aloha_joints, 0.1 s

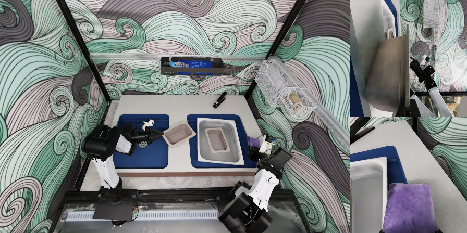R joints -48 44 23 -20 -29 -18, 227 -431 146, 81 -16 -56, -24 -97 -7, 53. L joints -9 107 28 76 70 -87, 303 93 152, 18 -98 -1, 0 -1 100, 3. Camera -142 21 857, 63 -1 -77, 2 -100 2
[-0.161, 1.875, 0.486, 1.334, 1.218, -1.523, 0.04, -0.835, 0.765, 0.405, -0.351, -0.513, -0.306, 0.57]

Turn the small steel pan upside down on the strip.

[-0.161, 1.875, 0.486, 1.334, 1.218, -1.523, 0.00, -1.053, 0.951, 0.429, -0.223, -0.775, -0.594, 0.13]
